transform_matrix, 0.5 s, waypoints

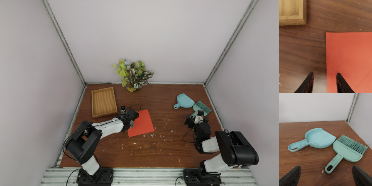R 347 -334 93, 95 -15 -28, -15 -99 2, 88. L 326 153 47, 53 13 -84, 22 -98 -1, 40. Camera -107 52 893, 64 0 -77, 0 -100 0
right matrix: 0.275 -0.149 0.950 0.347 -0.025 -0.989 -0.148 -0.334 0.961 0.017 -0.276 0.093; gripper: 0.088
left matrix: 0.816 0.220 0.534 0.326 0.179 -0.975 0.128 0.153 0.549 -0.009 -0.836 0.047; gripper: 0.040

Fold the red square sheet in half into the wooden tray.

right matrix: 0.275 -0.149 0.950 0.347 -0.025 -0.989 -0.148 -0.334 0.961 0.017 -0.275 0.093
left matrix: 0.829 0.249 0.501 0.324 0.199 -0.968 0.151 0.146 0.522 -0.025 -0.852 0.006; gripper: 0.039
